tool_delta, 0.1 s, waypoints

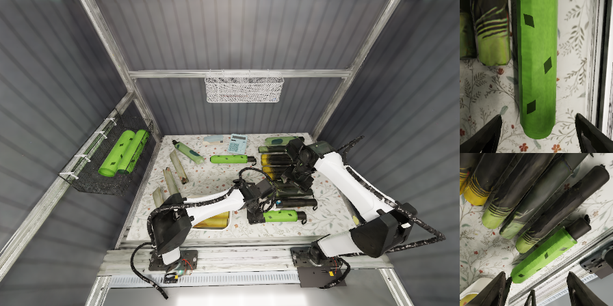R 273 613 306, 1 100 0, 70 0 -72, 62. L 124 710 222, 35 94 0, 2 -1 -100, 72. Camera 795, -1 77 63, 100 1 0

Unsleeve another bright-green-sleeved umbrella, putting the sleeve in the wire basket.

R506496500502504500501 L504498497501501501501
